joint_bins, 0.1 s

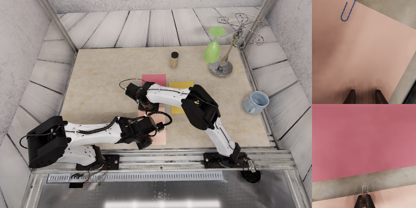R joints 57 130 101 -57 13 65, 281 49 16, 24 -7 -97, -16 -99 4, 7. L joints -67 78 33 -26 -1 -1, 109 66 15, 15 -28 -95, -91 -42 -2, 22. Camera -122 9 825, 47 1 -88, -1 -100 -2

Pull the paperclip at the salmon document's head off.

126 130 131 127 128 126 6 128 128 128 128 128 128 60
